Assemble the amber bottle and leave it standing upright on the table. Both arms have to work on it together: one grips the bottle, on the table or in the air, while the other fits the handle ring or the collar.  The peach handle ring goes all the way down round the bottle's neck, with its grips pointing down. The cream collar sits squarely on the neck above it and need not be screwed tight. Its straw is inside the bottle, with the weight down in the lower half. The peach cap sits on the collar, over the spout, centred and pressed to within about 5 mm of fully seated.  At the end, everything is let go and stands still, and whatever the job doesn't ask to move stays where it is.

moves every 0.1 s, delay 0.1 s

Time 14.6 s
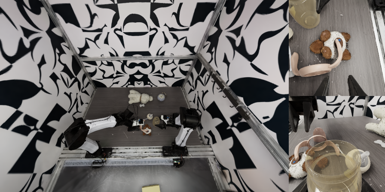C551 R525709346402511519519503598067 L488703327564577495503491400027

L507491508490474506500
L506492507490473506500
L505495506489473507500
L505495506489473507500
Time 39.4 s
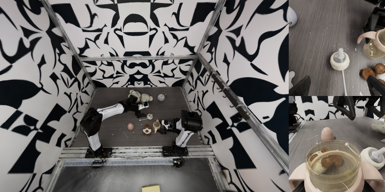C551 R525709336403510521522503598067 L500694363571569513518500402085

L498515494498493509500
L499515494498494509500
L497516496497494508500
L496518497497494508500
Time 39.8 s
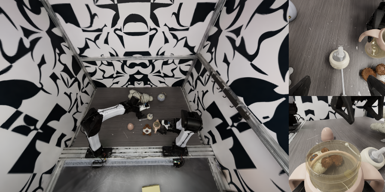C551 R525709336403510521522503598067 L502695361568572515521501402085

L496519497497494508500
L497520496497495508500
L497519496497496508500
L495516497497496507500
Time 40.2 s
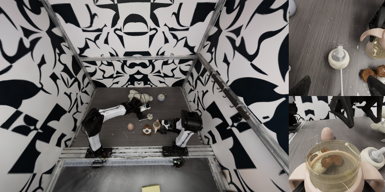C551 R525709336403510521522503598067 L503698360566574516523500403085

L494513499498497506500
L494510499498497505500
L494510499498498505500
L494510498498498505500
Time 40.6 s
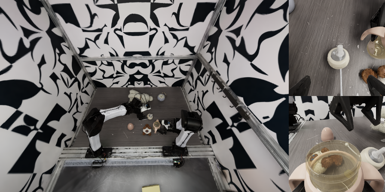C551 R525709336403510521522503598067 L502699360564575517525500403085

L495509498498498504500
L497506498499499503500
L498503499
L499502499
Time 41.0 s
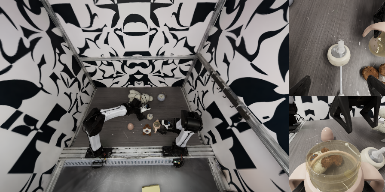C551 R525709336403510521522503598067 L501701360562577517526500403085

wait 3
L502502500500500499500
L503503500500500498500
L505505501500499496500
L507506502500498494500
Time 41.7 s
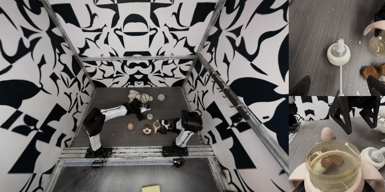C551 R525709336403510521522503598067 L502701360562577517527500404085

L511513502499499494500
L514519502499499495500
L518524502499500496500
L519525501500501496500
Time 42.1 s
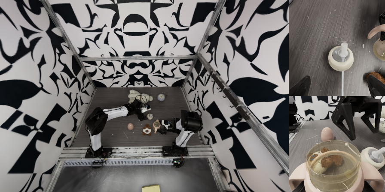C551 R525709336403510521522503598067 L505707361563576518529498404085

L515516501500501496500
L515511503501500496500
L515507505502500496500
L516508506502500496500
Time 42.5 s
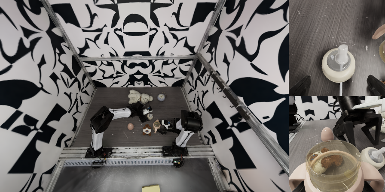C551 R525709336403510521522503598067 L509715361563576516528497404085

L513504506502500497500
L512501507502500497500
L511498507503500497500
L512498508503500497500
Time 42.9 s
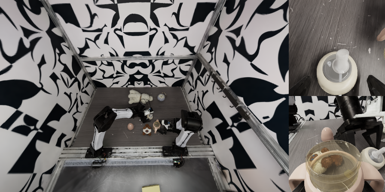C551 R525709336403510521522503598067 L511717362564575516528497404085

L511501506502500497500
L511502506502499497500
L510502506502499497500
L509500505502499497500
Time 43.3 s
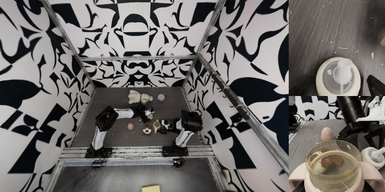C551 R525709336403510521522503598067 L513720362564575516528496404085

L508497505502500497500
L506495505502500498500
L506494505502500498500
L505495504502500498500
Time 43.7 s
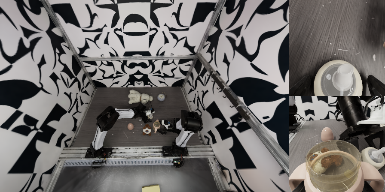C551 R525709336403510521522503598067 L514720363564575516528497404085

L504497503
L503498503
L502498502
L502498502
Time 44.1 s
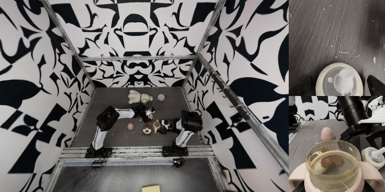C551 R525709336403510521522503598067 L514719363565574517528497404085

L501498501
hold
hold
hold
